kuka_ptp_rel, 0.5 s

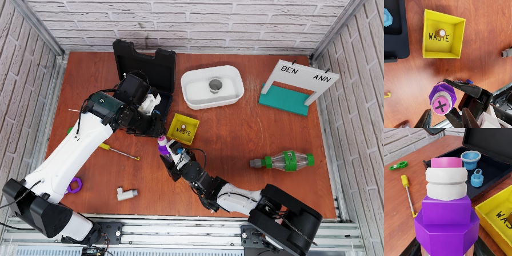R joints 57 100 34 45 10 12, 267 51 96, 64 67 -38, 68 -72 -14, 46. L joints -27 101 95 -69 20 -21, 313 77 195, 5 -42 -91, -16 -90 41, 34. Camera 67 -30 911, 34 0 -94, 2 -100 1

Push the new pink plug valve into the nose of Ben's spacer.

R: GRIP(0.8)
L: PTP_REL {A1 0.76, A2 0.69, A3 2.31, A4 -2.18, A5 0.31, A6 1.78}
L: GRIP(34.0)
